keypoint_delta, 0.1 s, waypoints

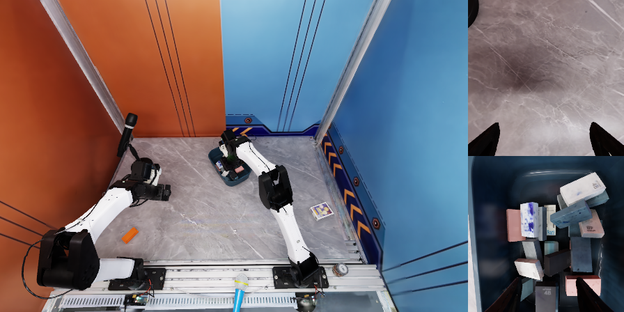R -25 805 612, -18 95 27, 85 1 53, 57. L -339 771 441, 4 89 45, 100 0 -8, 93. Camera 874, 0 76 64, 100 1 0

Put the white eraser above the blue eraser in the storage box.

R551445451484498514526497515 L500500500504500499496500501
